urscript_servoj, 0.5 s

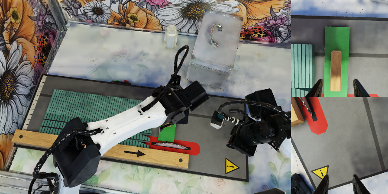R joints 15 67 53 -65 -12 -47, 197 -215 137, 13 25 -96, 89 -45 0, 37. L joints -54 113 95 -56 -16 -46, 291 -26 125, 38 -5 -92, -11 -99 1, 47. Camera -37 37 896, 45 3 -89, 3 -100 -2
servoj([0.2700, 1.1682, 0.9177, -1.1325, -0.2110, -0.8271]) # right
rq_move(153) # right
servoj([-0.9405, 1.9731, 1.6512, -0.9751, -0.2731, -0.8108]) # left
rq_move(125) # left

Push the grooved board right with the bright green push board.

rq_move(154) # right
servoj([-0.9465, 1.9836, 1.6109, -0.9035, -0.3123, -0.7927]) # left
rq_move(123) # left
